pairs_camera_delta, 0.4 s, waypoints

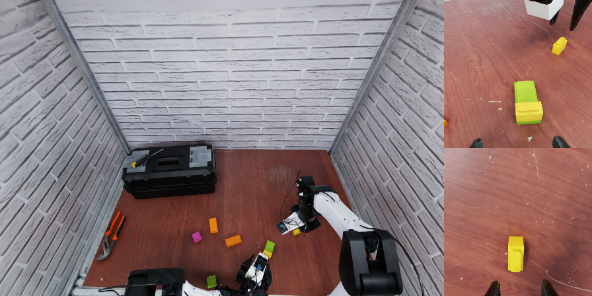R 311 313 831, 2 68 73, -38 -67 63, 32. L 135 415 743, 47 -33 82, 86 38 -34, 52. Camera 891, -3 -69 -72

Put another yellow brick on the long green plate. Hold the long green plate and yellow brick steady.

R: position x=+4 y=+7 z=+1 rotation rx=-1.8 ry=+0.8 rz=-0.7 grip=+1 | L: position x=+8 y=+5 z=+9 rotation rx=+1.2 ry=-0.2 rz=-3.8 grip=+1
